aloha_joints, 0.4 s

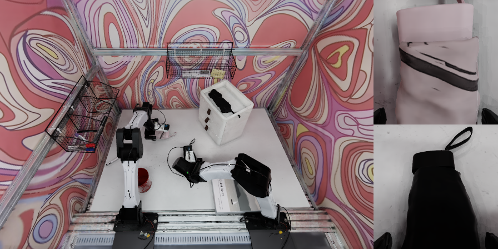R joints 63 119 70 -12 41 47, 303 50 27, 75 4 -66, 8 -100 3, 88. L joints -1 138 117 -60 10 92, 503 272 28, 16 -16 -97, -98 4 -17, 88. Camera -131 68 882, 64 0 -77, -1 -100 0
[-0.022, 2.403, 2.037, -1.045, 0.166, 1.610, 0.99, 1.102, 2.084, 1.220, -0.204, 0.709, 0.820, 0.99]

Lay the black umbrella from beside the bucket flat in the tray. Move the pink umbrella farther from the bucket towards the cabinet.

[-0.036, 2.404, 2.021, -1.028, 0.143, 1.597, 1.00, 1.099, 2.088, 1.200, -0.170, 0.681, 0.796, 1.00]
